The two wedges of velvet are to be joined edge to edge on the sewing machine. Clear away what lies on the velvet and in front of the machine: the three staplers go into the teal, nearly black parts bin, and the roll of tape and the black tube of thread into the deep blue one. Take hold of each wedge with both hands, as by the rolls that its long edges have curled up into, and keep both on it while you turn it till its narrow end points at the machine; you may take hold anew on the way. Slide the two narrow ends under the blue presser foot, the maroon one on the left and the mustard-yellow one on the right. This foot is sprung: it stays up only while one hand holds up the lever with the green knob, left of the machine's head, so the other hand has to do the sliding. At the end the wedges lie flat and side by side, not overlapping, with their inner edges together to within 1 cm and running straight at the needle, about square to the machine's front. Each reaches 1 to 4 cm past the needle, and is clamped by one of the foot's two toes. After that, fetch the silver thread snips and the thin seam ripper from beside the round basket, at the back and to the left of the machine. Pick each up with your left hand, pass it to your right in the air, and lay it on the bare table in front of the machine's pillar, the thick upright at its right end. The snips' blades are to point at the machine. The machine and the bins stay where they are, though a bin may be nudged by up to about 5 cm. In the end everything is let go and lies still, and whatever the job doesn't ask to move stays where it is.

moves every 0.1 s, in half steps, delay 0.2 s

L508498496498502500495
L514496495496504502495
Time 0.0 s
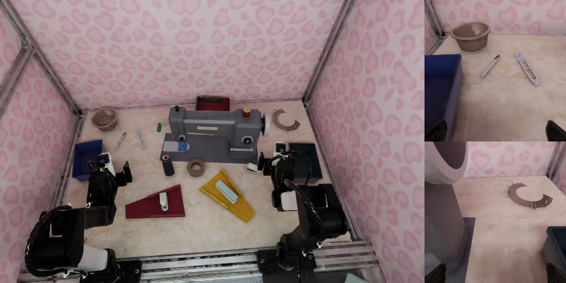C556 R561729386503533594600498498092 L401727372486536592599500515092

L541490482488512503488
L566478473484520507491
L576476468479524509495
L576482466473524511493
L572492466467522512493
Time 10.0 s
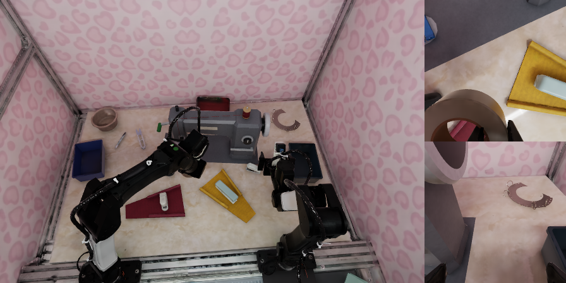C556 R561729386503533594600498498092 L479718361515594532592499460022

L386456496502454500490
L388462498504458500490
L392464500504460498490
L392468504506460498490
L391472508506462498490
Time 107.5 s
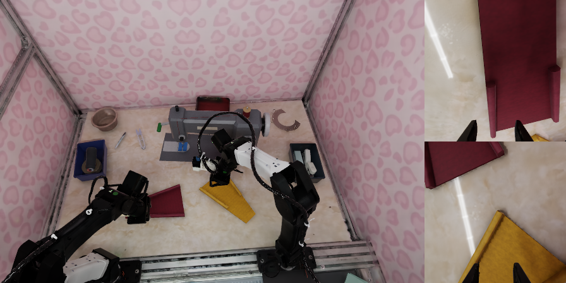C556 R494733356459590489509516598032 L439738327521596517497484599035

R413494509499460514500
R416498505497458512500
R422500500495460512500
R444496495495470510500
R458498490496474508500
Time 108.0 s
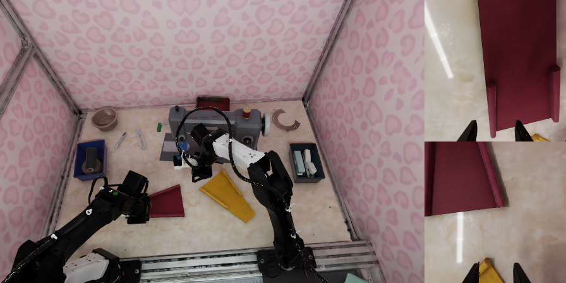C556 R475736361457588481485514598032 L439738327521596517497484599035

R467496488494478508500
R462496492496478508500
R466500490496480508500
R475498487494484506500
R483494489494488506500
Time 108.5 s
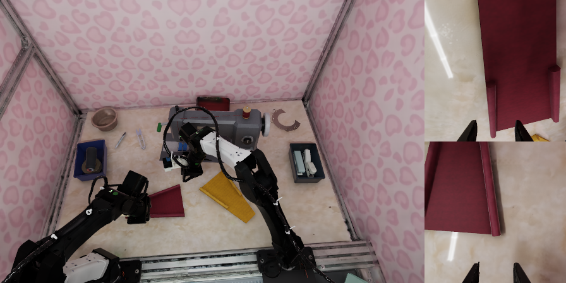C556 R467738362458588475472514595032 L439738327521596517497484599035

R484492491494488506500
R484494491496488506500
R481496489496488506500
R481498487494488506500
R485496487494490506500
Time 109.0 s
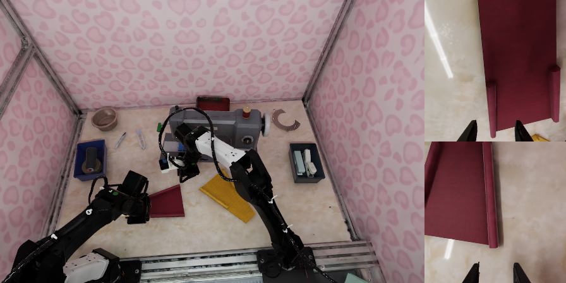C556 R465740361459587473467513593032 L439738327521596517497484599035

R491492489494494506500
R496490492494496504500
R496488492496496504500
R496488492496496504500
R496488492496496506500
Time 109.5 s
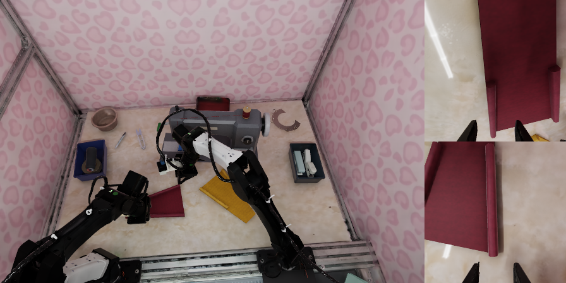C556 R463740361460587472465514592032 L439738327521596517497484599035

R494488494496496506500
R496492496
R498494498
hold
hold
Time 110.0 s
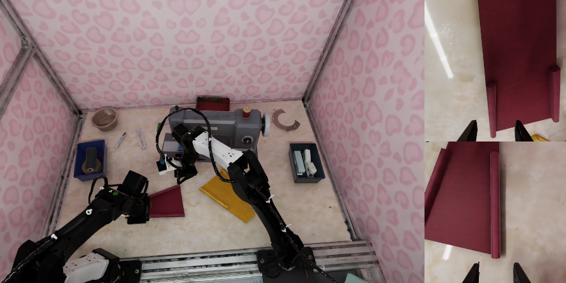C556 R462739360458585469462514591032 L439738327521596517497484599035

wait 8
R500506500 L502506500
R498510498 L502512500
R492520494 L506526502
R489530489 L508536504
R489526489 L508530506
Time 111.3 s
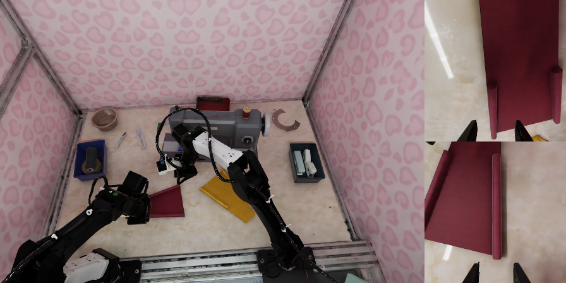C556 R462739359458585469462515591032 L439739326521596517497484599035

R485526487 L510528509504498498500
R481524489 L511524513508498494500
R481526489 L511528511508498494500
R482522491 L509522511506498496500
R484520491 L511514513502500498500
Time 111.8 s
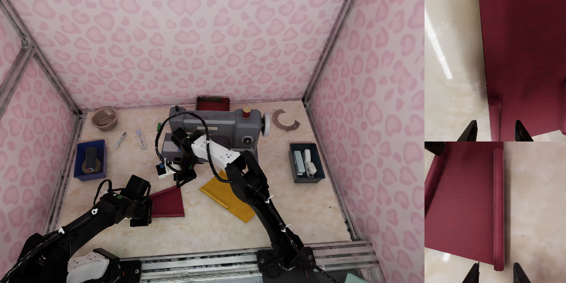C556 R461744358458585468462515591032 L440745326521596518497483598035

R486518493 L511510513
R486520493 L510512509496500502500
R488518491 L508510506
R488518491 L506504506
R490516493 L507498510
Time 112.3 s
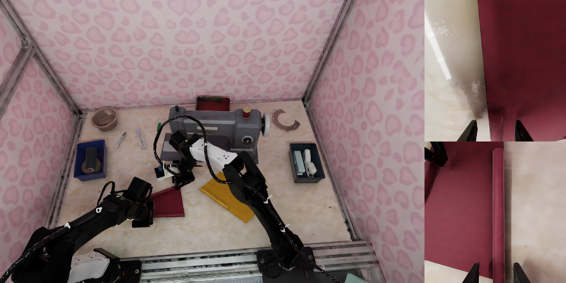C556 R459747357458585469462515591032 L441749326521596516497484599035

R490512495 L507496510
R492508496 L506496508
R494506496 L506496508
R494504496 L506494508
R496506494 L506494508
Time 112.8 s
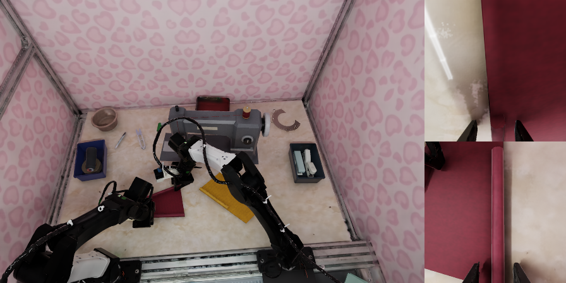C556 R458748356458585469462515591032 L441749327521596516497484599035

R496506496 L504496504
R498504498
hold
hold
R500500502500502498495 L498500500500500500495
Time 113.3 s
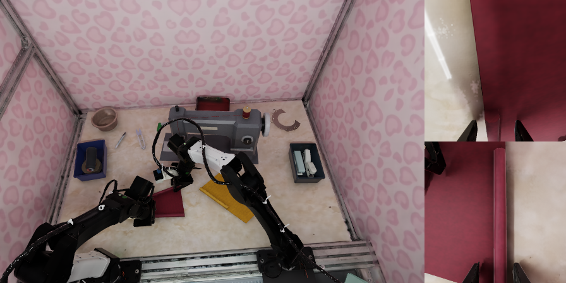C556 R458749355458585468462515591032 L442748328521596517496484599035

R500500502500502498495 L498500500500500500495
R500500502502500498492 L498500500500500500492
R500498502502500498492 L498500500500500500492
R498496502502500500492 L498500500500500500492
R498496502502500500492 L498500500500500500492
R498496502500500500492 L500500500500500500492
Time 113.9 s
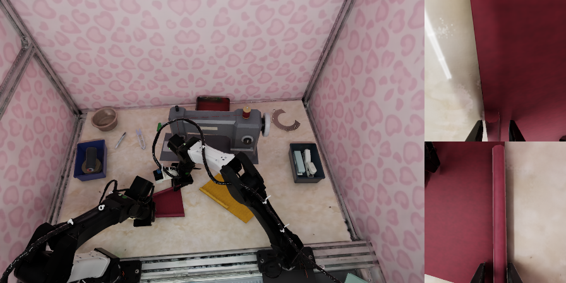C556 R458749355459586469463515591019 L442748328521596517496484599022

R498496502500500500493 L500500500500500500492
R500496500500500500495 L500500500500500500493
R502500496498500500495 L500500500500500500494
R502500496498500500495 L500500500500500500495
R502502496498500500506 L500500500500500500495
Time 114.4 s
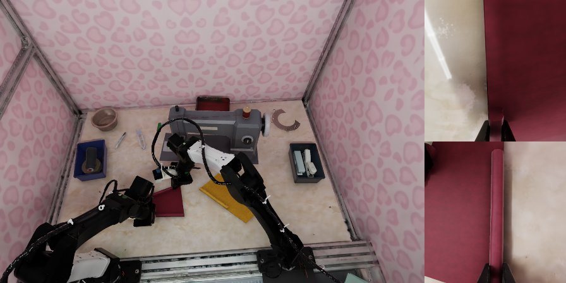C556 R457749356458586470463514592011 L442748328521596517496484599011

R502502496 L500500500500500500495
R502502496 L500500500500500500506
R502502496
R502502496
R502502496
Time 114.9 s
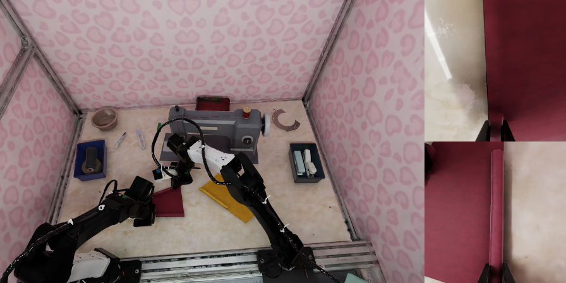C556 R457749356458586470463514592011 L442748328522596517496484599011

R502500496
R502500496
R502498496
R502498496
R502498496
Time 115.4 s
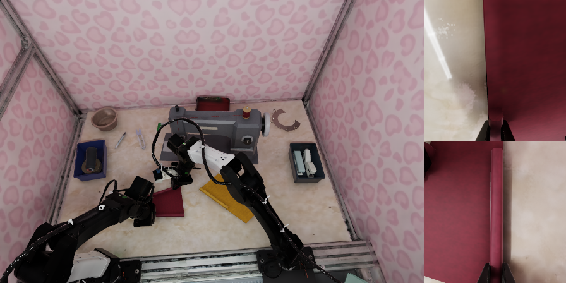C556 R457749356458586470463514592011 L442748327522596517497484599011

R502498496
R502496496
R502498496
R502498496
R504498496498504500500 L500500502500504502500
R506498496498508500500 L500498504500508502500
R514498493498518500500 L498498506500520502500
R521498491500528498500 L495498510502530500500
R525500485500540498500 L491498516502542500500
R525500485500548498500 L487500519504548500500
R523500483502552498500 L487500523506552502500
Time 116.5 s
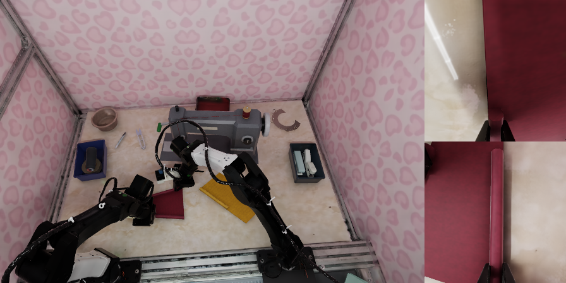C556 R461749354454585474474516595011 L442748327523597512509486599011

R519498481502554498500 L485500525506554502500
R515498479502554498500 L483502527506556504500
R509498478500556498500 L480502529506556504500
R505498478502556498500 L480502529508556504500
R503498476500556500500 L482500529508556502500
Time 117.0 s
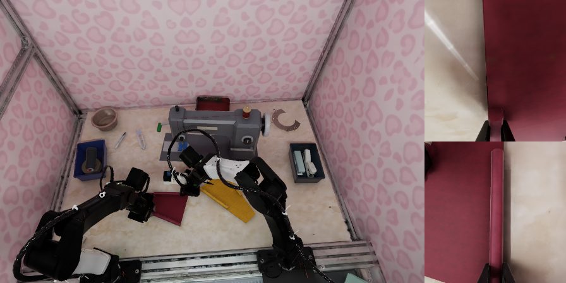C556 R467749349449585490506516599011 L440748330527596503540486591011

R499498474502556500500 L484500531508556502500
R497496474502558502500 L486500533508556500500
R493496476502558502500 L486500535508558500500
R491496475502558502500 L488500535508558500500
R487496475500558502500 L490500538508556498500
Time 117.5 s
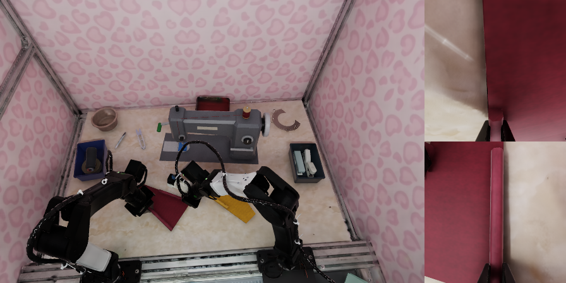C556 R469749342449586507539515591011 L437748333526596494568487572011

R485496475500558502500 L494498538508556498500
R483496475502558502500 L496498538506558498500
R483498475502558504500 L498498540506558498500
R481498475502558504500 L498498538506558496500
R477498475502558504500 L500498536506556496500
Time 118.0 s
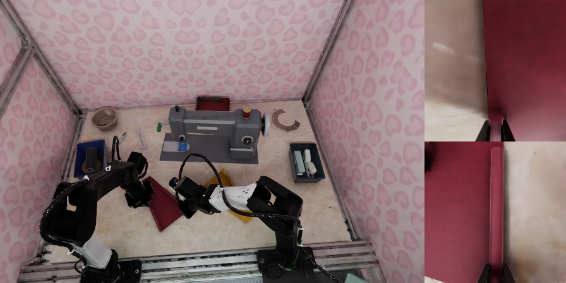C556 R468749336456587524568515572011 L435748339521597486589488544011

R473496477502558504500 L502498536506556494500
R469496482502560504500 L502498540506556496500
R465496488502560504500 L504498546508558496500
R464496490502560504500 L506498546508558496500
R462496492504560504500 L508498546508558496500
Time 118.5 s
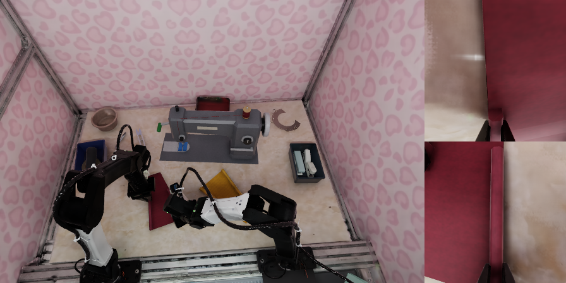C556 R465749330467587537588514546011 L435748343516596478598487513011

R462496492504560504500 L510496545508558496500
R462496494504558504500 L510496541506554496500
R466498496506552504500 L512498537506548494500
R470498498506544504500 L512500533506542494500
R478498501506530504500 L511500523504528494500
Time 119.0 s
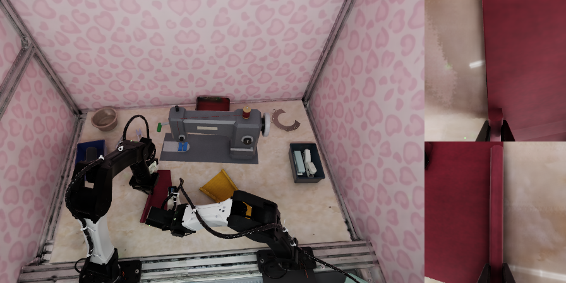C556 R459749328481587545598514514011 L435748350508596475597487479011

R480498501506526504500 L511500523504524494500
R476498503506526504500 L511500523504524494500
R472498504508528504500 L511500525504528496500
R474498505508522504500 L509502521504522496500
R480498505508520504500 L509502517502518496500
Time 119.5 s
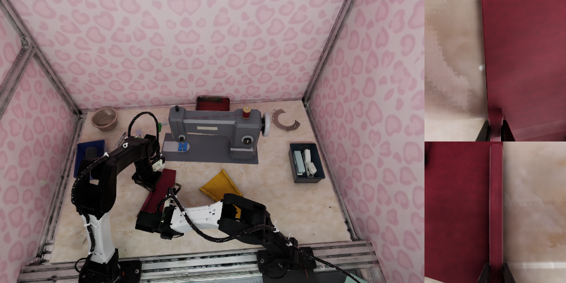C556 R457749327489588547599514497011 L436748353505597474592486463011

R482498505508518502500 L509502517502516496500
R482498505510514503500 L507502514502512496500
R484498507510508503500 L505502512502508496500
R486498505510504503500 L506502508
R486498507510504503500 L506502508
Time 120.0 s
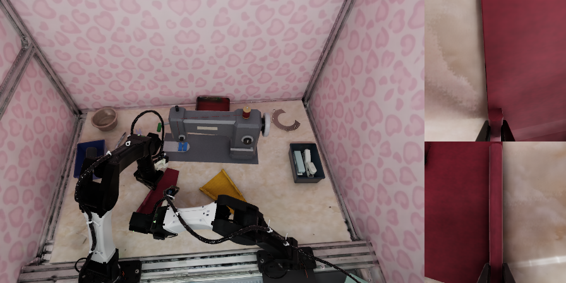C556 R455749327493588548598514489011 L437748354503597474589486456011

R486498507510504503519 L504502508502502496519
R486498507510502503519 L504502508502502496519
R485496509510502505512 L504502506500502498513
R485492515508502506500
R487492515508502506500 L500504494
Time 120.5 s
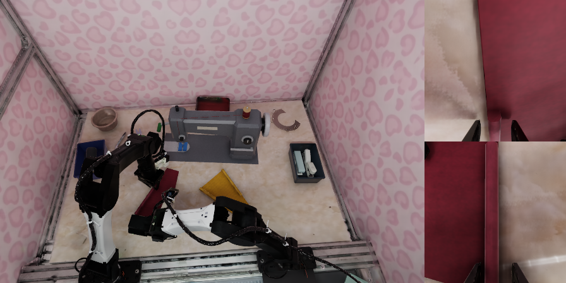C556 R455750325494587548599513489029 L437748356503597477588486454029

R489492515506502504500 L499502490
R491494512506502504500 L498500492
R493494510 L498500492
R498494506 L498500492
R500496504 L500500492
